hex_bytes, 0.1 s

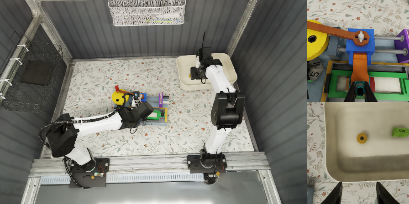R 231 805 645, -3 87 49, 100 1 4, 52. L -100 847 449, 3 70 72, 100 -1 -3, 11. Camera 959, -2 86 50, 100 3 0

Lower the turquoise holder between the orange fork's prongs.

8008008008008008006E47FD7EF7FD800800800FFF
